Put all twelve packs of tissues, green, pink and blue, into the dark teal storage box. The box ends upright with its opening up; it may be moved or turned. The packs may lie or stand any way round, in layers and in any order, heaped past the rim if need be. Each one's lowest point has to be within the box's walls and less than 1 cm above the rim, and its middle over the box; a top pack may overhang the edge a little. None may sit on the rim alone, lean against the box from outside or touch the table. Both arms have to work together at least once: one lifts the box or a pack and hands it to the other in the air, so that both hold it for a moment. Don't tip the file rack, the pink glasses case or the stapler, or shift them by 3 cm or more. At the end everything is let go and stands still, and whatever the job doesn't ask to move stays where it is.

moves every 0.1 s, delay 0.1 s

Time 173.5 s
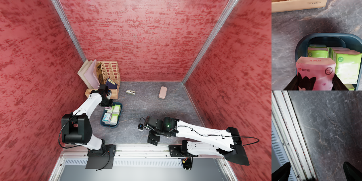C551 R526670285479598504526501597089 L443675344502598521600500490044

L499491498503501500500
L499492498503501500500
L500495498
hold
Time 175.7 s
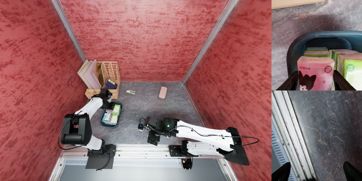C551 R526670285479598504526501597089 L443683343503597525599500487059

L500475500
L493462500
L486453501
L476458498
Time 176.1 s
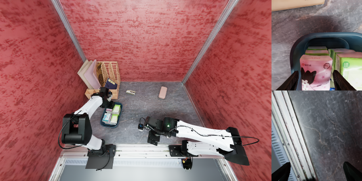C551 R526670285479598504526501597089 L442679344503597524599500487059

L468464494
L465473493
L468477493499503500500
L478482495499504500500
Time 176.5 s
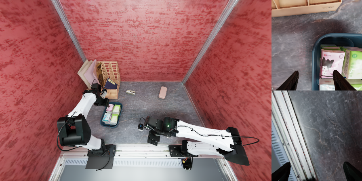C551 R526670285479598504526501597089 L432670344502597524600500490059

L483485497499504500500
L486488498499504499500
L485489498500503499500
L486490498
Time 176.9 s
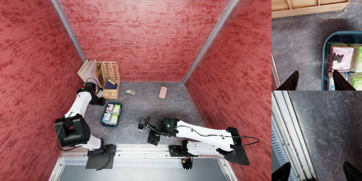C551 R526670285479598504526501597089 L425667344502597524599500489059

L491491499
L493491500
L493491501
L492491501
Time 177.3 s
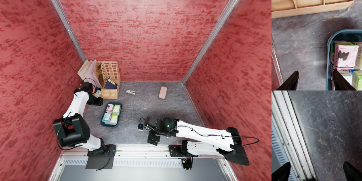C551 R526670285479598504526501597089 L422666343503597524599500488059

L491491501
L491491500
L494492500
L497493500
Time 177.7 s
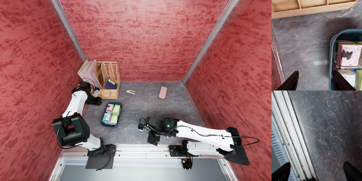C551 R526670285479598504526501597089 L419665344503597524599500488059

L500493501
L500493501
L500493501
L500493501
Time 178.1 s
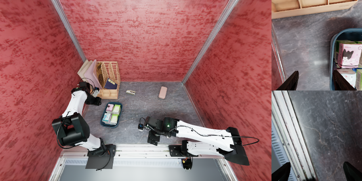C551 R526670285479598504526501597089 L418665343503597523599500487059

L500494501
L500497500
hold
hold
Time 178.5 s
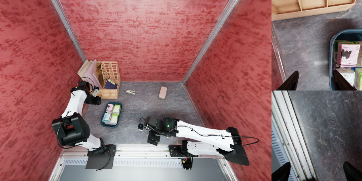C551 R526670285479598504526501597089 L419663344503597524599500487059

hold
hold
hold
hold
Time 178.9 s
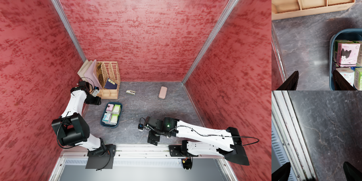C551 R526670285479598504526501597089 L419663344504597524599499487059

hold
hold
hold
hold
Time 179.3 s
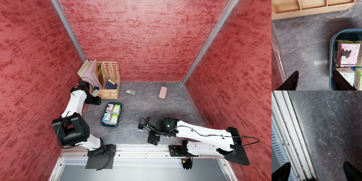C551 R526670285479598504526501597089 L419663344504597524599499487059

hold
hold
hold
hold
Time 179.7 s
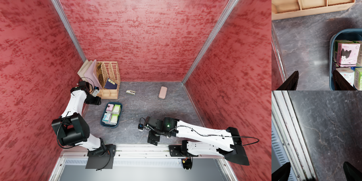C551 R526670285479598504526501597089 L419663344504597524599499487059

done
